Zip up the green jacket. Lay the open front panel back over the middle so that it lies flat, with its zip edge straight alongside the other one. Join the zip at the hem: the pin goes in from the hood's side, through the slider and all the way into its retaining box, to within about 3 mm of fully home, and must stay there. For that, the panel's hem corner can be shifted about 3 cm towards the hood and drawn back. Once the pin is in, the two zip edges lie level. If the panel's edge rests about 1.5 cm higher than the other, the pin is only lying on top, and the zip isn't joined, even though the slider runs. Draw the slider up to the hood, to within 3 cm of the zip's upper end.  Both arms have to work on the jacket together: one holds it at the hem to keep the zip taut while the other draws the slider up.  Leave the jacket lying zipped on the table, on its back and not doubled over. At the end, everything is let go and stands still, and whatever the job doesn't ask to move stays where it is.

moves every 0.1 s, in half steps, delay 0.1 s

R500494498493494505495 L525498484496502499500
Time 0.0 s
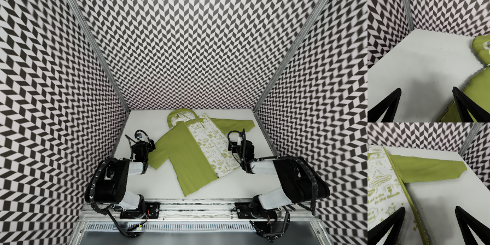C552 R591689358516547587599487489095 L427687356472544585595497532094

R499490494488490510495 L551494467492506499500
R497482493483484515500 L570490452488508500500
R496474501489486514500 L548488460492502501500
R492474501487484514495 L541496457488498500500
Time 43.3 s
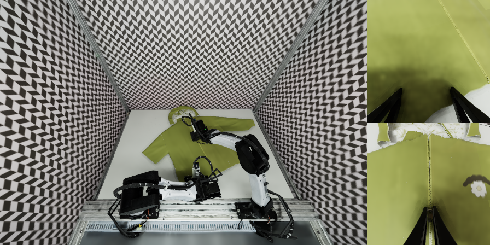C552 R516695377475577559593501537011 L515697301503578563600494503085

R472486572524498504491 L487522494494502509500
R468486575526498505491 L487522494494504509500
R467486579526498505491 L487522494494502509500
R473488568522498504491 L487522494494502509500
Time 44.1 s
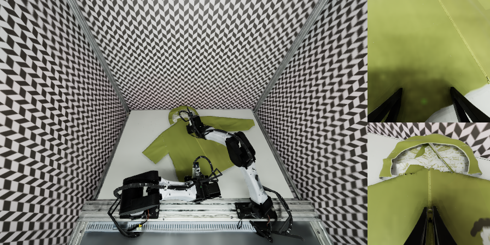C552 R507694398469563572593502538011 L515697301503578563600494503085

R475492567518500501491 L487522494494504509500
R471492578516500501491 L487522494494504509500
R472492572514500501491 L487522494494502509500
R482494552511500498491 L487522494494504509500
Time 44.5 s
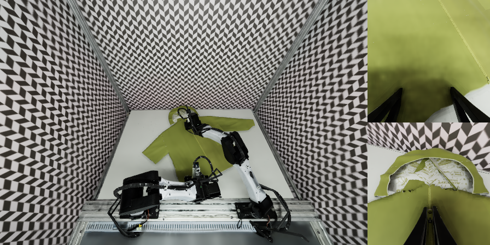C552 R503693408468557576593502538010 L515697301503578563600494503085

R486496540509500496491 L487522494494504509500
R489496537507500495491 L487522494494502509500
R489496537507500495491 L487522494494504509500
R492498531507500495491 L487522494494504509500
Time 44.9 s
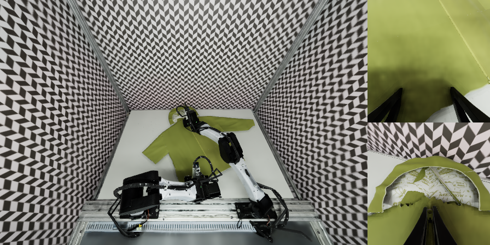C552 R500693414467554577593502538010 L515697301503578563600494503085

R496500524505500495491 L487522494494502509500
R496500522505500495491 L487522494494502509500
R496500522 L487522494494502509500
R496500522 L487522494494502509500
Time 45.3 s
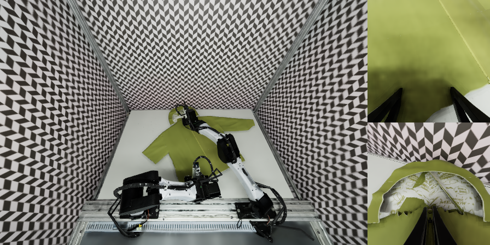C552 R499693417467553578593502538011 L515697301503578563600494503085

R498500522 L487522494494502509500
R499500514 L487522495494502509500
R502500509 L487522495494502509500
R504500503 L487522494494502509500
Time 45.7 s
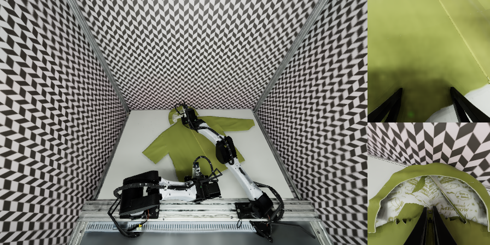C552 R498693419467553578593502538011 L515697301503578563600494503085

R504500503 L487522494494504509500
R504502503 L487522494494504509500
R504502503 L487522494494502509500
R506502503 L487522494494504509500
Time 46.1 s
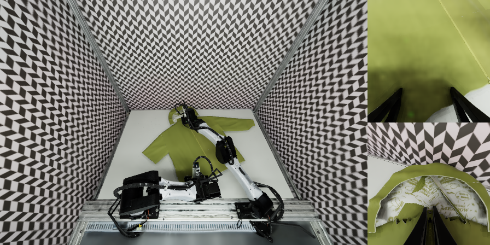C552 R498693419467553578592501538011 L515697301503578563600494503085

R504502503 L487522494494504509500
R504502503 L487522494494502509500
R502500502500500500514 L492508499494504509500
L495492503494502509500
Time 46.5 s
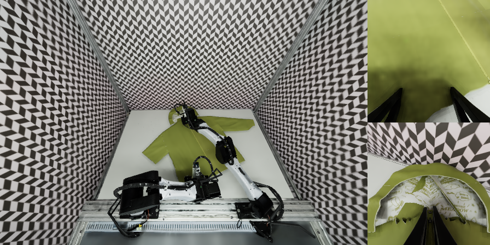C552 R498693419467553578592500539012 L515697301503578563600494503085

R502498502500500500511 L501478506494504509500
R498496500 L504466509494504509500
R501476496 L506448509497504506500
R501456492 L510428514
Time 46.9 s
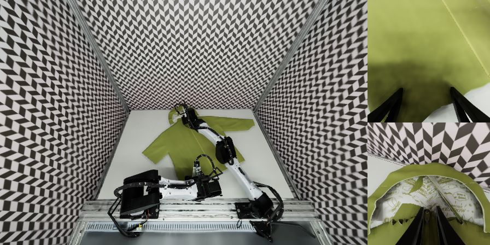C552 R499693420468553578593499538023 L515696300499581558600500502085

R509436475 L513406517507500497500
R516414458 L515388519509500494500
R519402451 L513400519510500490500
R509378465511500508500 L509418518512498490500
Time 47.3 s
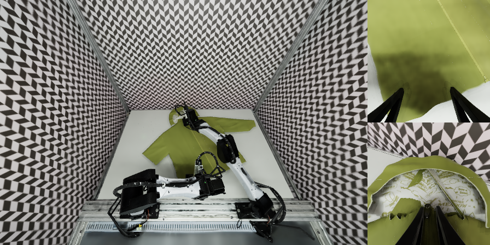C552 R502695414471561574592497538023 L516689300497583556600503500085

R498374477518500513500 L507440518512498490500
R492372486521500516500 L509448518512498490500
R488370490521500516500 L514448521513498486500
R485366493523500517500 L516448521513498486500
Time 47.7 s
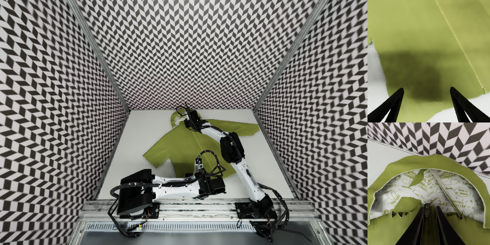C552 R505694409472564572592497539023 L515687300496583556600505500085

R487366495523500517500 L517452519513498486500
R487368494523500517500 L511462518512498490500
R489368496523500517500 L504480513509498496500
R489372496521500516500 L501494508
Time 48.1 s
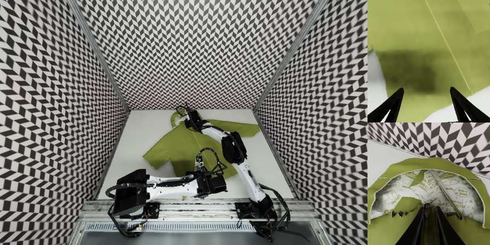C552 R505691407471563572592497539023 L517681302500581559600499501085

R488376500521500516500 L499500504
R486382501521502516500 L502500502
R485386503521502516500
R485388503521502516500
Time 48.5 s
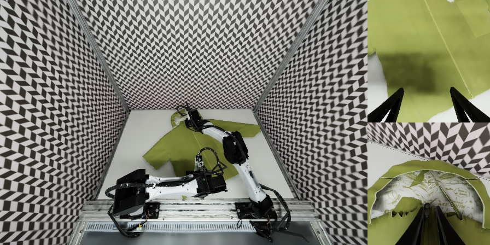C552 R506690407471563573592497539023 L516681303500580560600499501085

R485388503521500516500
R485388503521500516500
R487392506520502514500
R488406508518502513500
